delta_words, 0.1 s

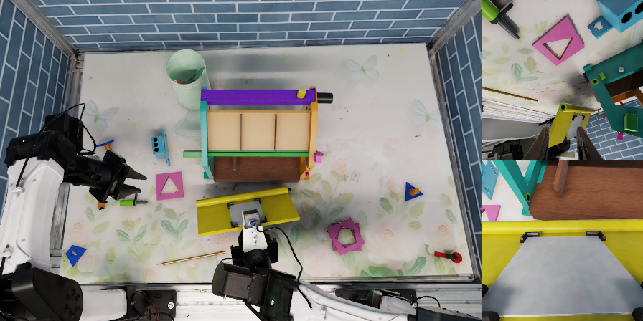R 2 770 31, -17 70 70, 98 7 16, 14. L -258 705 134, 55 84 -4, 42 -24 87, 28. Camera 868, -2 97 26, 100 2 0

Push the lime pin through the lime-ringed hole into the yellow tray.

R right 10 down 3 away 13 tipaway 4 cw 4 tipright 4 close 14 L left 63 down 49 near 9 tipnear 11 ccw 14 tipleft 9 close 1
